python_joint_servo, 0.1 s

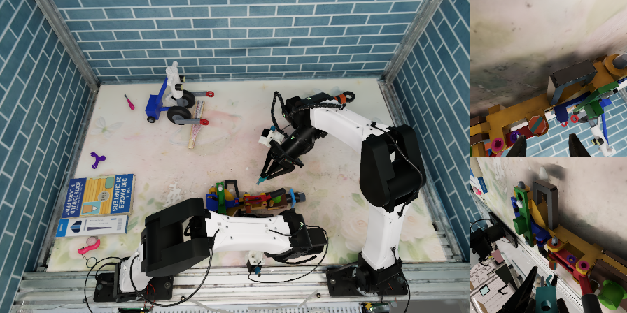R joints 23 116 89 -75 -49 2, 267 -55 116, -41 65 -64, 7 -68 -73, 16. L joints -81 121 86 -74 -41 95, 160 -3 67, 62 33 -71, -8 93 36, 36. Camera -100 31 833, 51 0 -86, -2 -100 -1
right.servo_j([0.395, 2.026, 1.551, -1.302, -0.848, 0.037])
right.gripper.move(0.016)
left.servo_j([-1.417, 2.104, 1.509, -1.283, -0.724, 1.662])
left.gripper.move(0.036)

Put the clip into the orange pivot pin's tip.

right.gripper.move(0.000)
left.servo_j([-1.389, 2.043, 1.424, -1.120, -0.719, 1.697])
left.gripper.move(0.037)
